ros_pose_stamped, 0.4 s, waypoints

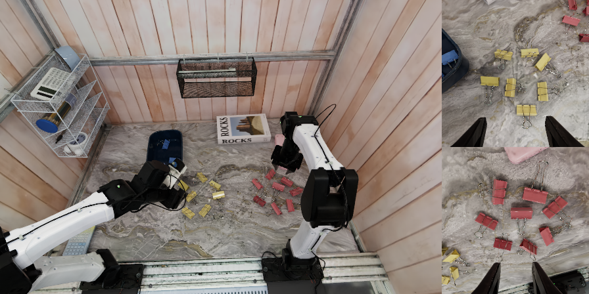R 312 -312 155, 1 2 -100, -48 -88 -3, 34. L 238 80 167, 49 -40 -77, -63 -77 -1, 62. Camera -142 -72 857, 64 -1 -77, -4 -100 -2
right_pose: {position: {x: 0.3122, y: -0.3123, z: 0.1551}, orientation: {x: -0.969, y: 0.246, z: -0.002, w: 0.013}}
right_gripper: {position: 0.0338}
left_pose: {position: {x: 0.2380, y: 0.0796, z: 0.1666}, orientation: {x: 0.886, y: -0.319, z: 0.318, w: 0.109}}
left_gripper: {position: 0.0620}

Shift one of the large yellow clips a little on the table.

right_pose: {position: {x: 0.3007, y: -0.3150, z: 0.1655}, orientation: {x: -0.967, y: 0.255, z: 0.006, w: 0.006}}
right_gripper: {position: 0.0327}
left_pose: {position: {x: 0.2379, y: 0.0797, z: 0.1662}, orientation: {x: 0.886, y: -0.319, z: 0.317, w: 0.109}}
